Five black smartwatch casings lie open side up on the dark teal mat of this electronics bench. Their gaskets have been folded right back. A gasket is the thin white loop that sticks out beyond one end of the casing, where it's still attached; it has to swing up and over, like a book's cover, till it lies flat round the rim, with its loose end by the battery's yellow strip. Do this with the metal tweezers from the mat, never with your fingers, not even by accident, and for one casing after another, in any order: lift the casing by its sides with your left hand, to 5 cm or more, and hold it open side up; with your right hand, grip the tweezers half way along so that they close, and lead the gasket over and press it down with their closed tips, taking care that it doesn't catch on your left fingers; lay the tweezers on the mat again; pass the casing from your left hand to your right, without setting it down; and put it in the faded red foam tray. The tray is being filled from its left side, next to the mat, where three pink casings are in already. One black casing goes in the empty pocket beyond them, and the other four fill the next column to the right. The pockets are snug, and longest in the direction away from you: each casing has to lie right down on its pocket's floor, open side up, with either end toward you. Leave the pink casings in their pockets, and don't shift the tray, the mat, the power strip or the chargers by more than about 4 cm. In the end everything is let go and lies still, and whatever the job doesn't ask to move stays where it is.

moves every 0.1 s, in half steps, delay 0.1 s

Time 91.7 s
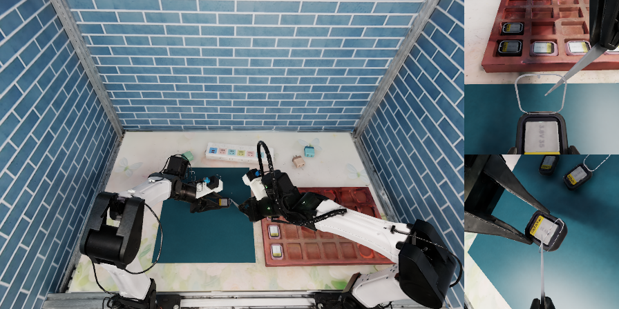C550 R509683346432567529570547554003 L494694357586551502502499400037

R471524494
R472530495
R475532498
R476530503
R480528504
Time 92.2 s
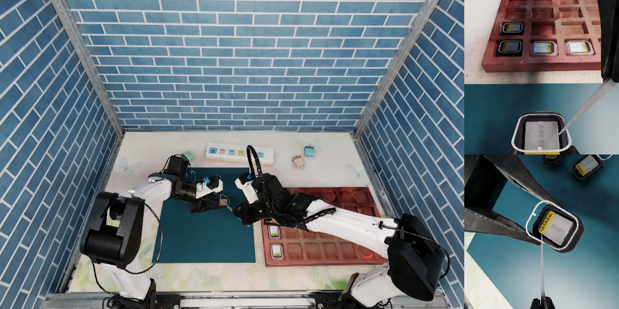C550 R504688344434570527571547553003 L494694357586551502502499400037

R484528506
R487530503
R493532501
R496534498
R500532497
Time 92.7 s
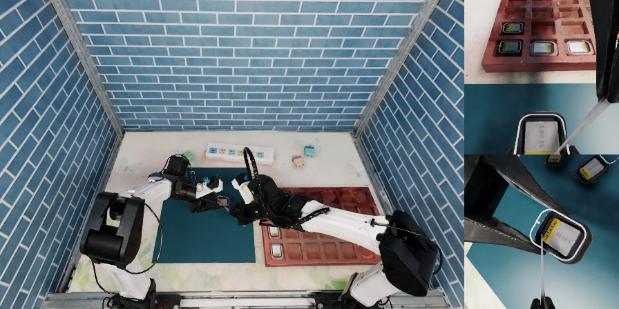C550 R502689345433568528570547553003 L494694357586551502502499400037

R500530497
R500530497
R502530496
R502530496
R502524496
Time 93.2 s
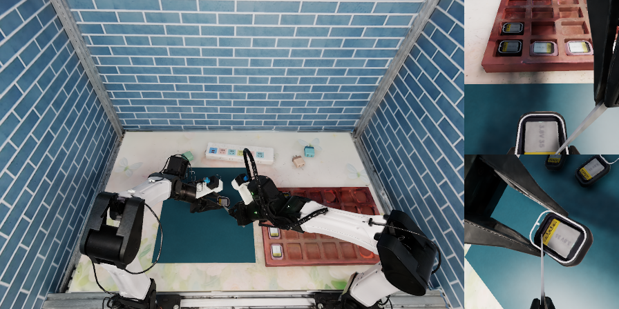C550 R502691345433569528570547553003 L494694357586551502502499400037

R501510499
R503502497
R504492496
R504484496
R506480495
R506476495
R506476495
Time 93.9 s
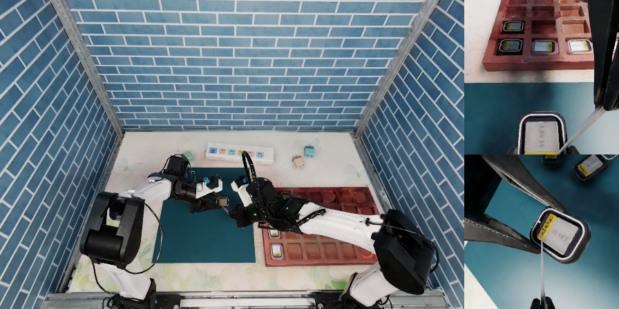C550 R502691345434569529571546553003 L493695357586551502503500400037

R506478495
R504478496
R504478496
R503478497
R500482500
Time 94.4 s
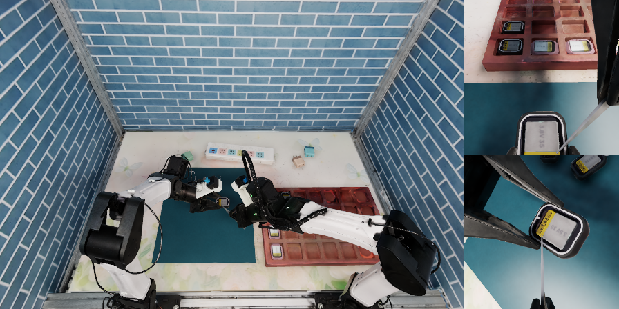C550 R503690344435570528572546553003 L493695357586551502502499400037

R497486503
R497492503
R497494503
R497496503
R497496503
R497496503
R497496503
R497496503
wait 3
R508496491
R518494478
R532498461506500498500
